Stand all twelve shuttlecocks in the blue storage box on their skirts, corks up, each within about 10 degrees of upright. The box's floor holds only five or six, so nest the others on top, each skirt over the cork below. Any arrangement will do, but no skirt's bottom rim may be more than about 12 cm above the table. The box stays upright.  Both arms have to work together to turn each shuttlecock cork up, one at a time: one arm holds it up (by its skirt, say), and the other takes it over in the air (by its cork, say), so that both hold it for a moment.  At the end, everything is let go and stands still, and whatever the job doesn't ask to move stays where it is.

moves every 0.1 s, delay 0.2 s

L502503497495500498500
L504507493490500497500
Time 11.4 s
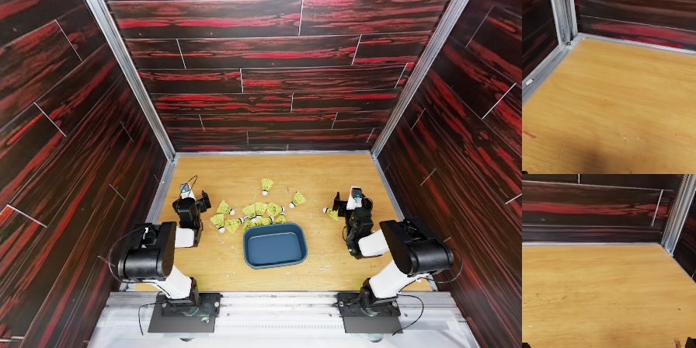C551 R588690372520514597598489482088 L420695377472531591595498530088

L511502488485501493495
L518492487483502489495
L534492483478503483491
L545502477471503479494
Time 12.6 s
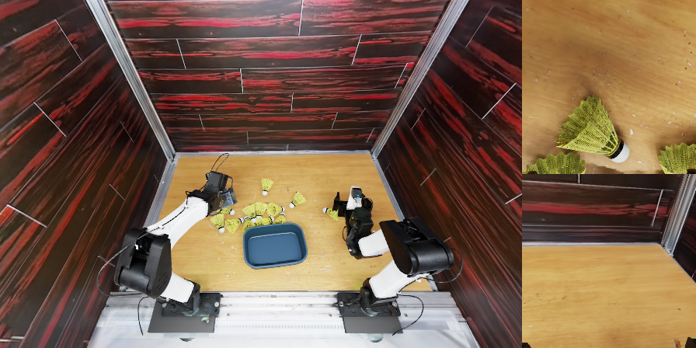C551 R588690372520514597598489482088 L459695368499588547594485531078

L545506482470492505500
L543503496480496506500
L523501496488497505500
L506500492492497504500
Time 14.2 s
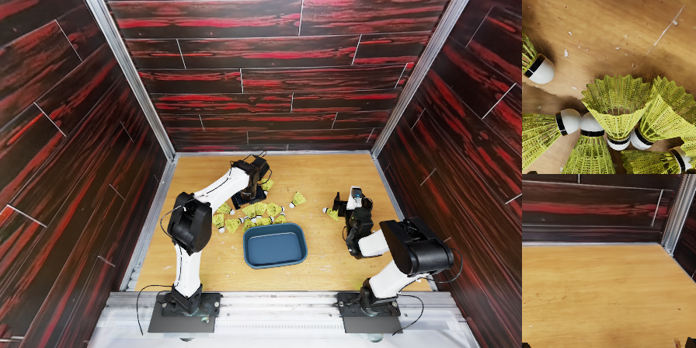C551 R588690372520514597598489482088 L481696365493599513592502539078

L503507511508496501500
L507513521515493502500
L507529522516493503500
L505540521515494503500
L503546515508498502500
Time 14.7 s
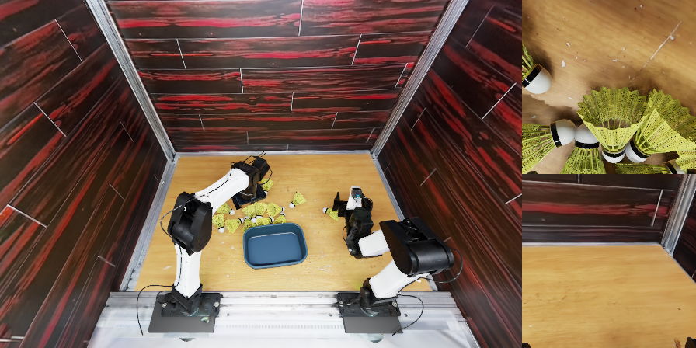C551 R588690372520514597598489482088 L481699368491597521590499544078

L500546512504502500500
L498534507501502500500
L497525502500501501500
L497513501500501501495
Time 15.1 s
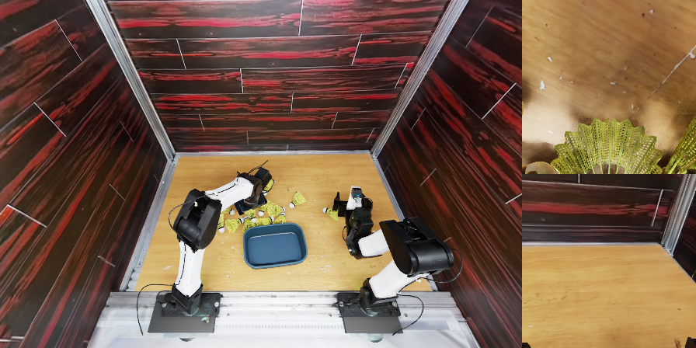C551 R588690372520514597598489482088 L481714370488597523590501544078

L498508500501501501495
L498506500500501501492
L498505499500501501492
L497505499500501501492
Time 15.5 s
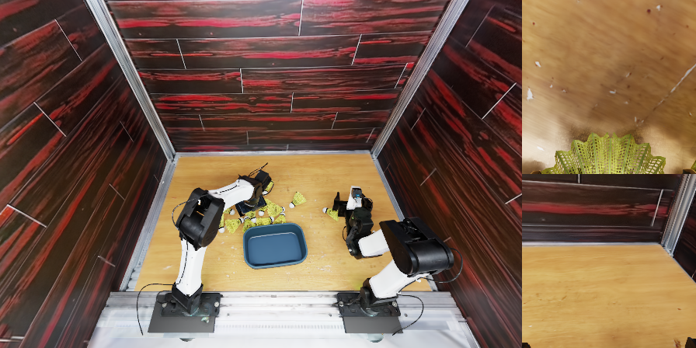C551 R588690372520514597598489482088 L481716370488597523589501545071

L498504499500501501492
L498504499500501501492
L498503500500501501492
L498503499500500501492
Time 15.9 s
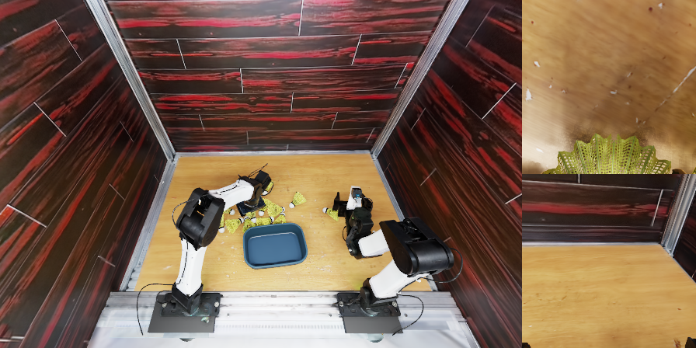C551 R588690372520514597598489482088 L481717370488597523590501544062

L498503499500500501495
L498502499500500501506
R498504499494498497500 L497495492497499500500
R495508497488497495500 L495487484493498500500
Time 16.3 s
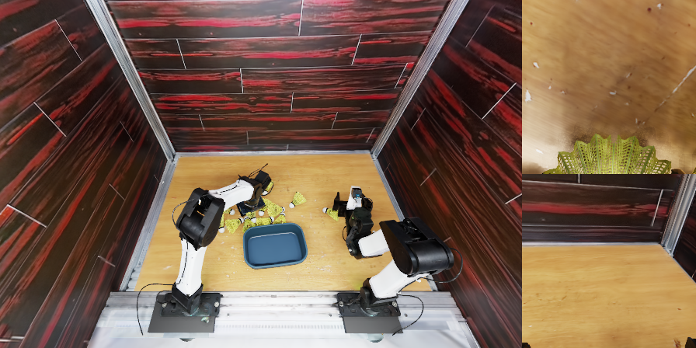C551 R588690372520514597598489482088 L481717370488597523590501544062

R487496494486492489495 L493470475488495493500
R479484493487487483495 L490454466483493487500
R461482490487478474492 L480436465481485475500
R446489486486470466492 L476422468482479465500
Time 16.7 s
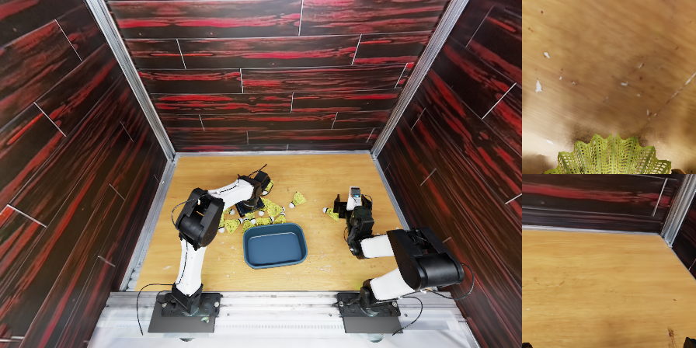C551 R587688370518521596597480486084 L478715365489598513589504546062

R437499481485465461492 L484428476484478461500
R436501479487462459492 L498439482485481460500
R435499478491461459492 L536459490485493463500
R435496478494460459492 L567471497486503465500
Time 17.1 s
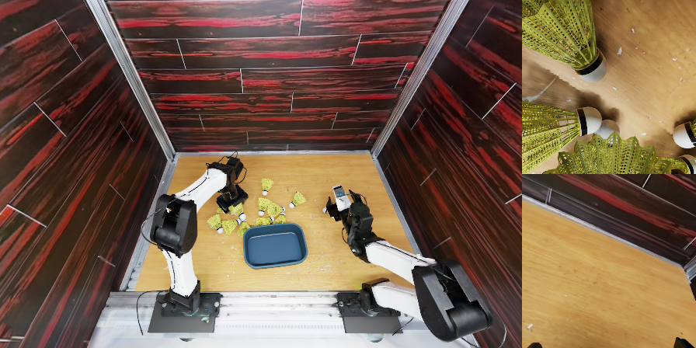C551 R569683366495529595584450520072 L466696362518598501573486567062

R435497478497459460495 L587479504486509467500
R436496478500458461500 L593486505485511469500
R436495477503457463500 L580491509488510475500
R436495476504456464500 L565492513492508480500
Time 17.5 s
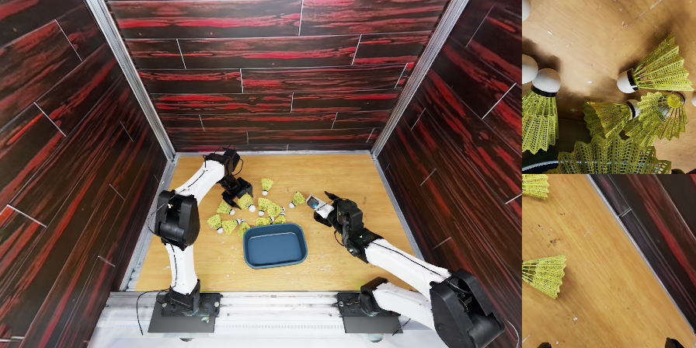C551 R549681360470541586545426550064 L487693366545589488571473565062

R436495476506456466500 L541489508495504487500
R437494476508456468500 L523486500496502491500
R444489482508465476500 L511485493496500494500
R451484488508473484500 L509484493497500495500
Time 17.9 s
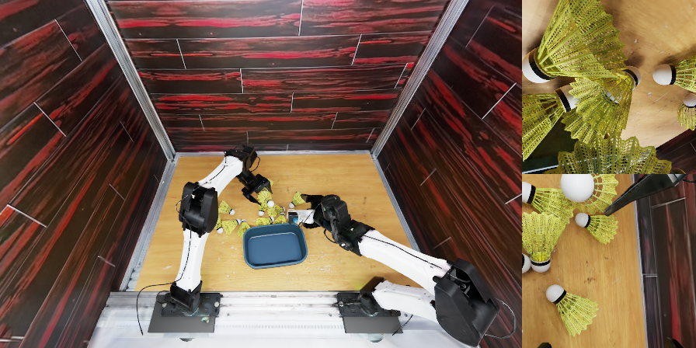C551 R529679354451551571494417555064 L501695371554582481571467562062

R469487493506484492500 L509485494497500495500
R484491496504491496500 L509485494498500495500
R493496496501495498500 L508487495498500496500
R494495497500496499500 L506491496499500497500
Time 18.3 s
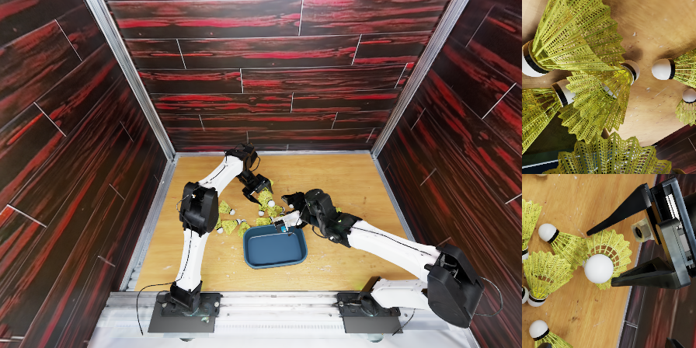C551 R518677352444554563472416547064 L501694370556580480571466562062

R494495498500497500500 L504492498
R494493498 L501495500
R494494498 L500496501
R496496498 L499496501
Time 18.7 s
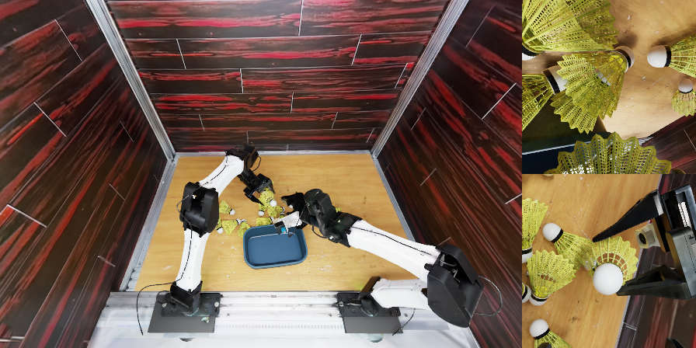C551 R517677352444554562470416546064 L503692369558578478570466563062

R498498499 L499496501
L499497501
L499497501
L499497501
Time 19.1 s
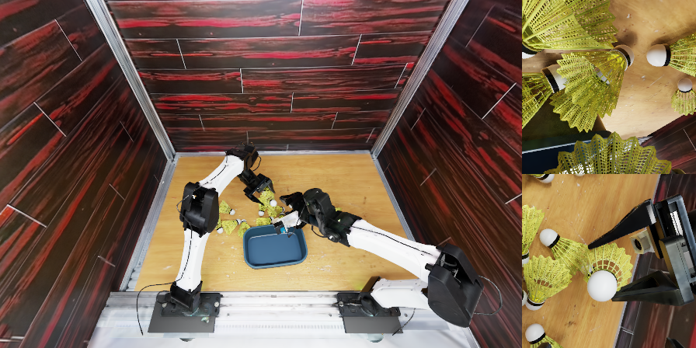C551 R516676351442554561470416546064 L503692369558578478570466563062

L499497501
L499498501
hold
hold
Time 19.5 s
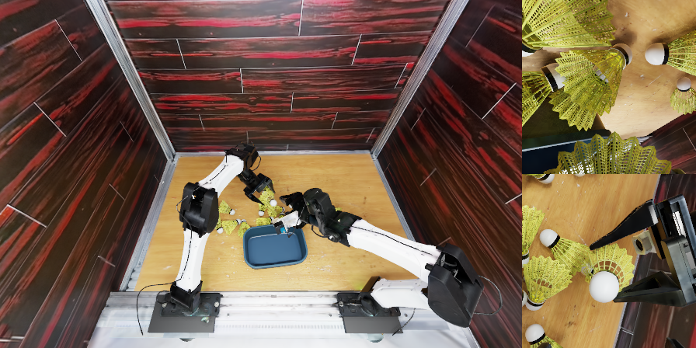C551 R516676351442554561470416546064 L503691369558578479570465563062

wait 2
R493498508505503503500
R485496516510506506500
R475505523511506505500
R472513527510506505500
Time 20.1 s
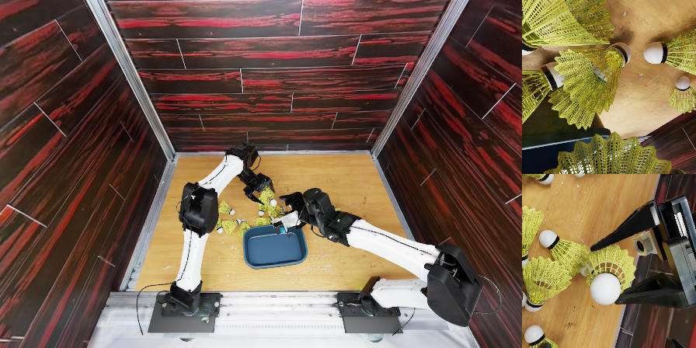C551 R514676352442552562471415544064 L503691369558578479570465563062

R480519523504504502495
R487517518501503500495
R493501512502502502490
R496493509503502503490
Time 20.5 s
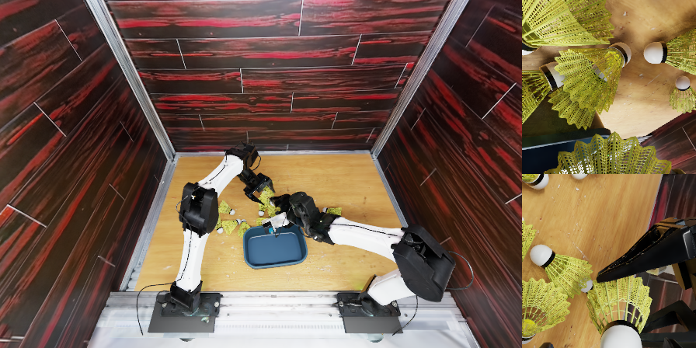C551 R507686357444553563469415543060 L503691369558578479570465563062

R500493506503502503490
R501494506503503502490
R501494506503503502490
R501495505502503502490
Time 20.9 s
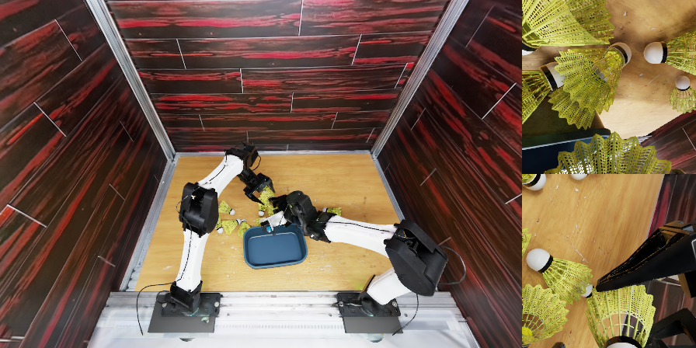C551 R506686358443552564469415543045 L503691369558578479570465563062

R501496504502502502490
R501497503501502501490
R501499502501501501490
R501501501500501500490
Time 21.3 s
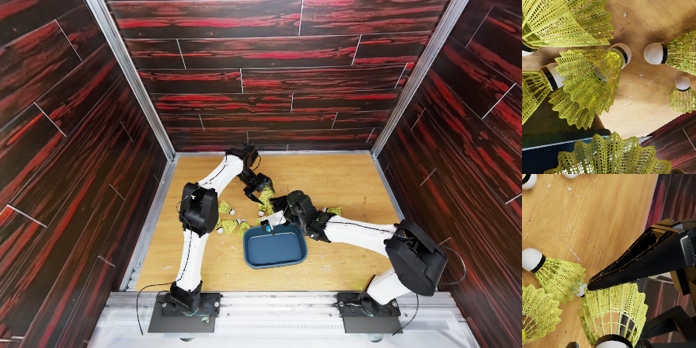C551 R505684359443550565471413541029 L503691369558579479570465563062

R501501501500501500490
R501500500500500500490
R501501500500500500495
R501500500500500500495
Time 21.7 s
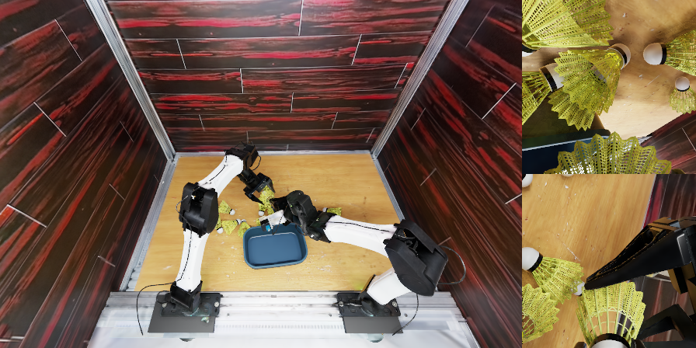C551 R506684359443550566471413541024 L503691369558578479570465563062

R501501500500500500495
R501501500500500500505
L497500498499501501525
L495499496498501502525
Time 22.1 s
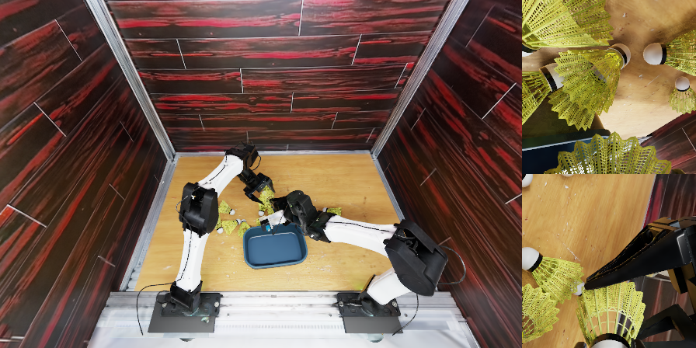C551 R506684359443550566471413541024 L503691369558578479570465563062

L487494496499502504515
R501503499 L481489498501503505500
R506508488493501497500 L463484499506503511495
R511512476488501495500 L445482500510502517495
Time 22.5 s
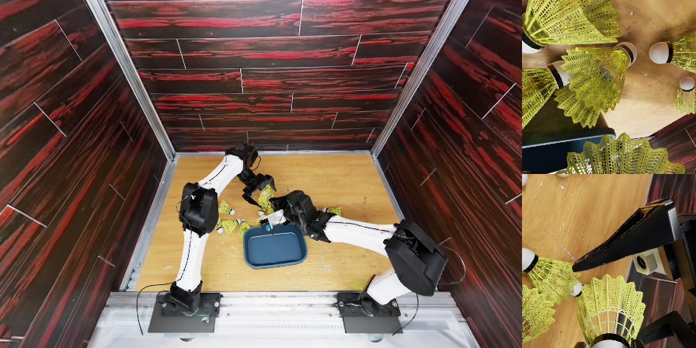C551 R505684359443549566472413540024 L502690368556580478571467562086

R515514460476502491500 L427481498518501525493
R516511446466502489500 L416482496524501531495
R507500442457504488500 L413494490524501534500
R500489443450507487500 L415504493524501535500
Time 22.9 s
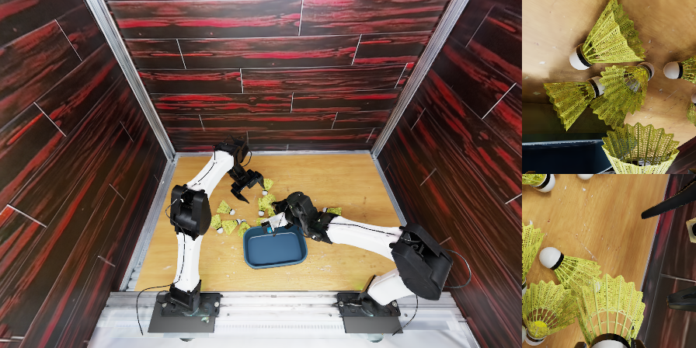C551 R508686352447561559469422554024 L483684367540591490577473558078

R494489444447511485500 L418521492521500535500
R493502443445513481500 L421531492519499535500
R496522441444516476500 L435534484511498528500
R497529440445518473500 L448532479505498521500
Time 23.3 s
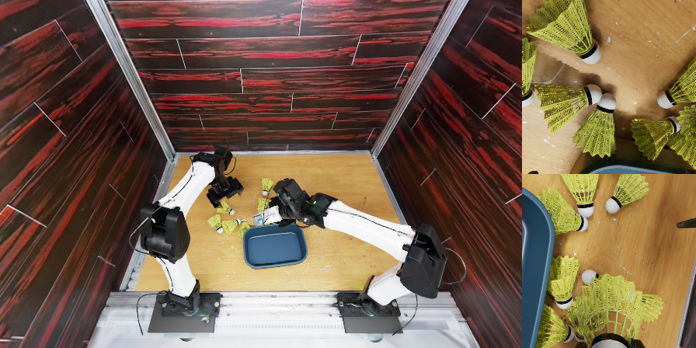C551 R500675344454581535473449582024 L459688359509599508584488554077

R489527456458514477500 L468519489503499513500
R481521471470510483500 L482508499503500508500
R491512478480505489500 L491501507504500505500
R502505480486503492500 L494500507503500503500
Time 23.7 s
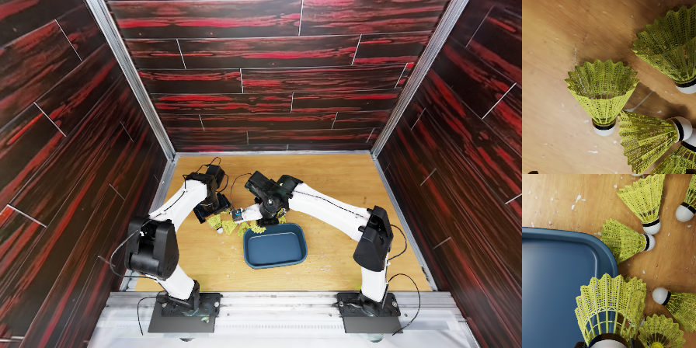C551 R490682337472596506481488597024 L447696352493599509583500555077

R511500479490501494500 L495500504502500503500
R509498482492499495500 L495500502
R507499484493498496500 L495500501
R506498485494498497500 L497501500
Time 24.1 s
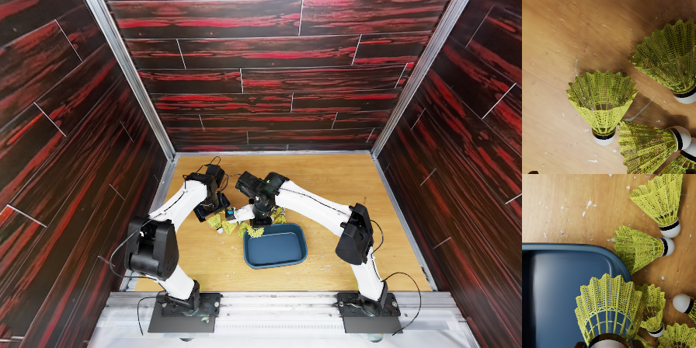C551 R489684336476597501485495599024 L447696353492599512583500555077

R505501487494498497500 L498501500
R504502490496498498500
R502502494497499499500
R501501498
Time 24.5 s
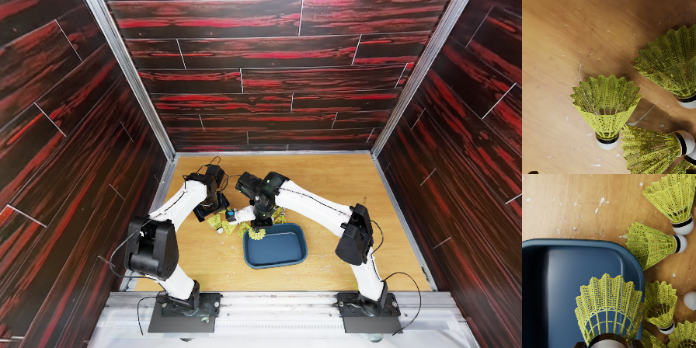C551 R490683333478598496483500599024 L446696353490599513584501555077

hold
hold
hold
hold
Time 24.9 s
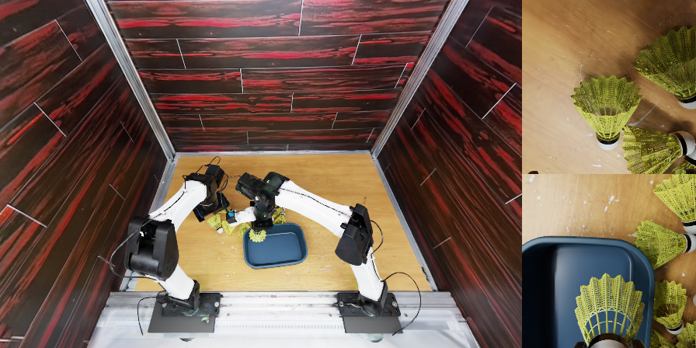C551 R490683332479598495483502599024 L446696353490599513584501555077

hold
R491506503502500503500 L501508507502500498500
R483512505504501507500 L501516514504499497500
R483530505504501506500 L500531516504499497500
R486545503503500505500 L500543517503499497500
R492546502503500503500 L499550513500500498500
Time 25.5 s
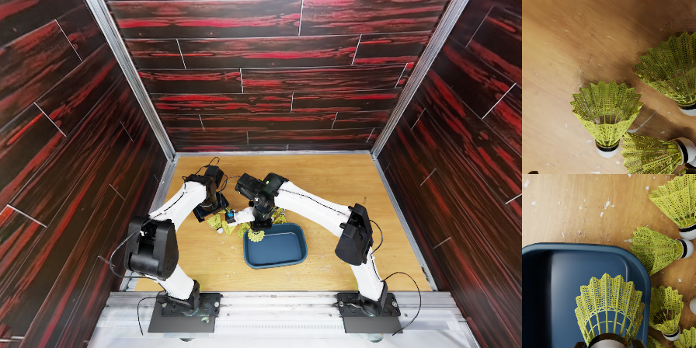C551 R488688332477597496483500599024 L445699355491598516583499556077

R495543503503500503500 L499550510
R499531501502500502500 L500537505498500499500
R503524499500500500500 L501528500497500499500
R501513499 L503517501497500499495
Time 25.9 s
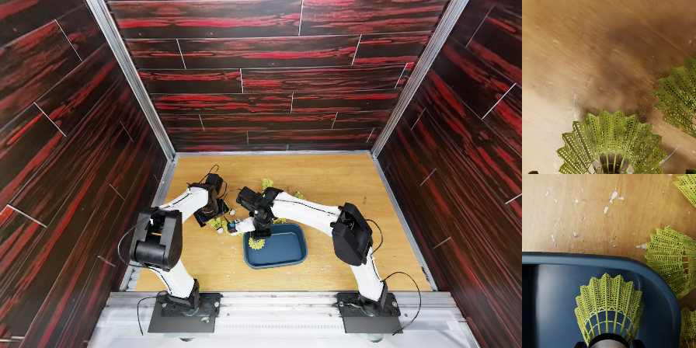C551 R489703331478597495482502598024 L443713356490599513582501557077

R500508500 L502512499498500499495
R500506500 L502509499498500499492
R501506500 L502508498498500499492
R502506499 L502507498497500499492
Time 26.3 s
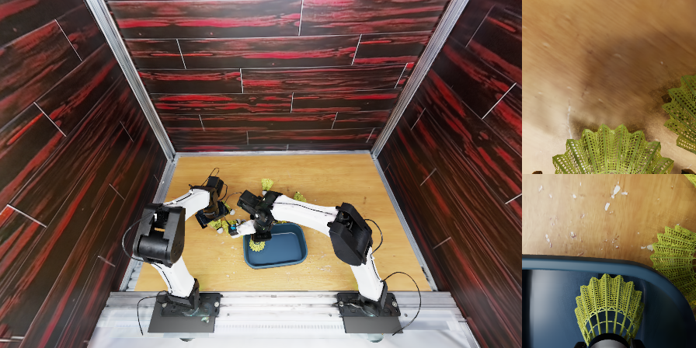C551 R489705331478597495482501598024 L443716356490599513582501557070

R502506499 L502507498497500499492
R502504499 L502507498497500499492
L502504499498500499492
L502504499498500499495
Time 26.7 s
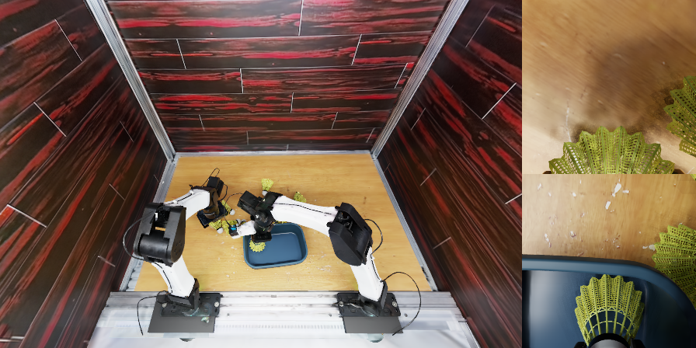C551 R490706331478597495482502598024 L443716356490599512582501557061

L502504499498500499495
R500500500500501500524 L502496492495499499506
R500500500500501500524 L503488484492499498500
R505491500500503498515 L505470480491497496500
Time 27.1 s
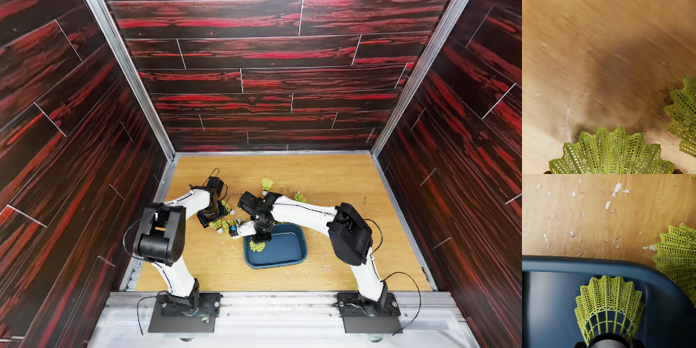C551 R489706331478597495482501598033 L443716356490599512582501557061

R509482500500505496500 L507452480492495494500
R506467507504514500516 L509438485494488485500
R501452516508522505516 L509433487495481477500
R499440524513534513509 L504439488493472469500
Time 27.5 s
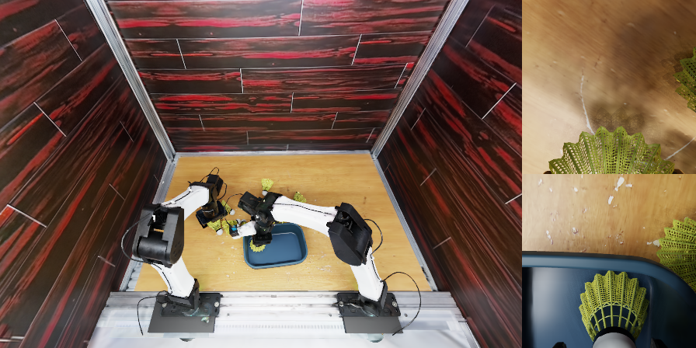C551 R491706330481598494487504599055 L444707353495600505580501559061

R499432529517544520500 L502445487492467463500
R503432529516550525500 L512455492492471462500
R506439528514552528500 L525460498494477463500
R506445528511552532500 L551470510497491467500
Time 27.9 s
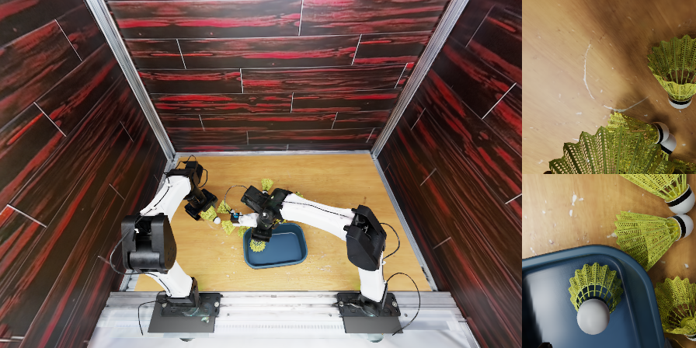C551 R492691335470594513522493597063 L440692353524597504555483582061

R505446528510551535500 L570478520499501470500
R504449529509550540500 L584487522496508472500
R503451529509548543500 L590492521493511473500
R505457528507546546500 L589493518490511474500
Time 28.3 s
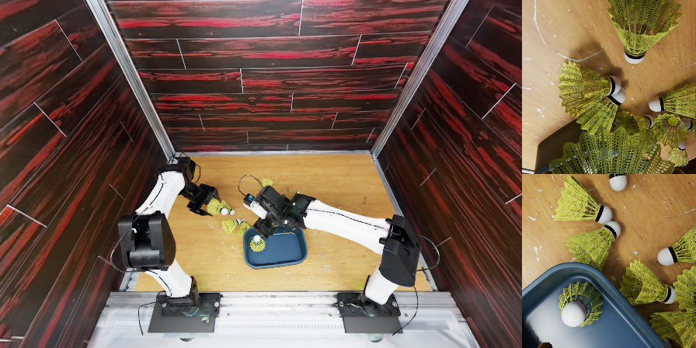C551 R496681339459583537565499576063 L456687357549587502545472585061

R506459528506545548500 L586492515487510475500
R507460527505542550500 L574495516490509480500
R508460525505540551500 L562497517493508485500
R509470519504531541500 L539495509495505491500
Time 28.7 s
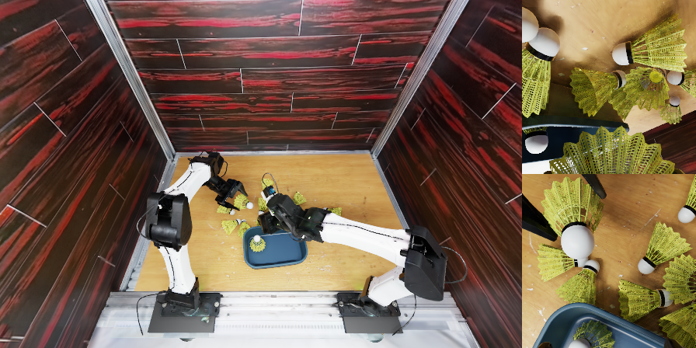C551 R500680343453567557587525543063 L482689364565575486551471581061

R510481513503523531500 L521492504497502494500
R506479510504515521500 L510490497497500496500
R503476509505511515500 L507490496497499496500
R500470510507508512500 L506491496497499496500
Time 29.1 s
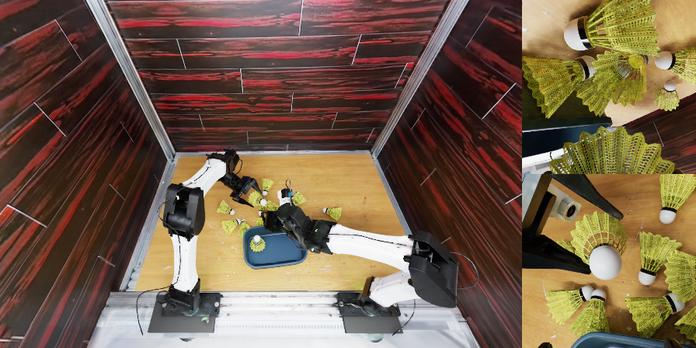C551 R504682345452557567585548522063 L491691367568571481554469579061

R500472509507506509500 L506491496497500497500
R501474508507505507500 L505492497498500497500
R502476507507505506500 L503493498
R501479506506504505500 L502496499
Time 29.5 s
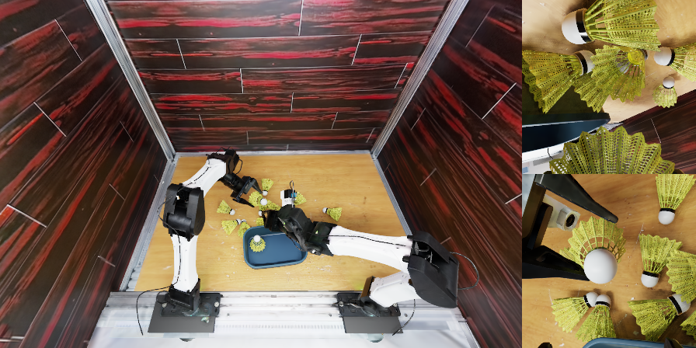C551 R504680346451553569583552519063 L492689366569569481552470580061

R501486504504502504500 L501497499
R500494503
R500498501
hold
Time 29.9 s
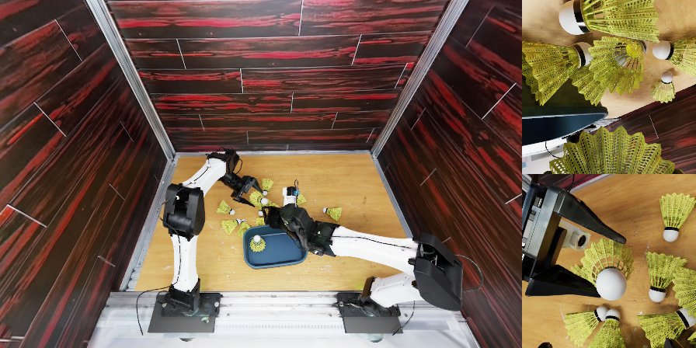C551 R504675347451547573581555519063 L492689366570568480552470580061

hold
hold
R492499507500496502500
R484497515501492504500
R478504526501491505500
